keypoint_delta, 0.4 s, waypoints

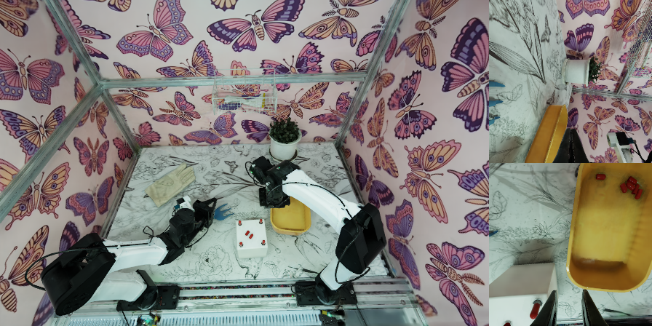R 93 710 403, 4 98 20, 100 -4 2, 25. L -131 722 428, 44 22 87, 10 -97 20, 0. Camera 874, -1 76 65, 100 2 0

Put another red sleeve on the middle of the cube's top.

R519528560553495527531494482 L500500500500500500500500500
